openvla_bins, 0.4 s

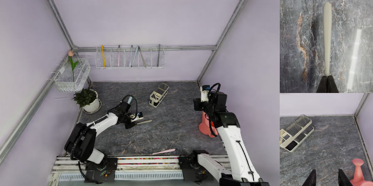R 365 49 725, 2 -26 97, 100 1 -2, 35. L -36 232 865, 53 45 72, 23 74 -63, 6. Camera 884, 0 -63 -78

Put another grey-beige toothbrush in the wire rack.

128 128 128 128 128 128 99 128 129 129 128 128 128 3
